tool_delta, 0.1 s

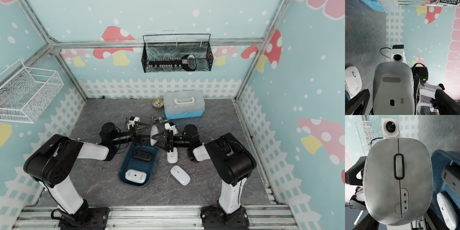R -84 639 350, -100 5 5, 4 100 -9, 59. L -118 629 394, 96 3 26, 1 -100 4, 92. Camera 797, 0 78 63, 100 0 0

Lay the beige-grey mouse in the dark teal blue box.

R504485504505501492459 L499504511499501502501
